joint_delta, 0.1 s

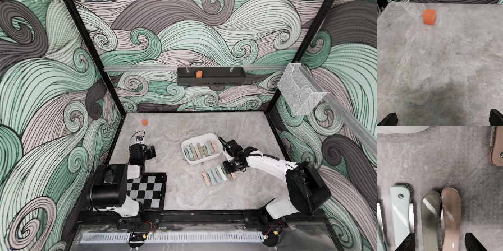R joints 29 87 48 -39 3 11, 252 -175 40, 21 6 -98, 31 -95 1, 51. L joints 4 89 24 34 -3 -3, 379 332 63, 85 9 -52, 11 -99 1, 93. Camera -125 58 876, 64 0 -76, -1 -100 -1

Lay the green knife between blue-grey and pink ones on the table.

R523496638364484522481
